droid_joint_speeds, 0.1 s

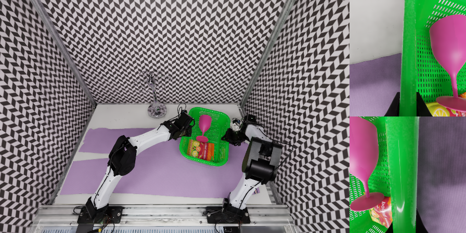R joints -20 105 72 -45 -32 2, 380 -347 73, 33 44 -84, -22 -83 -52, 12. L joints -49 133 115 -32 -13 -33, 431 -121 99, 57 -31 -76, -24 -95 21, 16. Camera -114 -52 881, 64 0 -77, 0 -100 0

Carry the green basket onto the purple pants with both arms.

[0.00, 0.00, 0.01, -0.02, 0.00, 0.00, 1.00, 0.00, 0.02, 0.03, -0.04, -0.04, -0.01, 1.00]
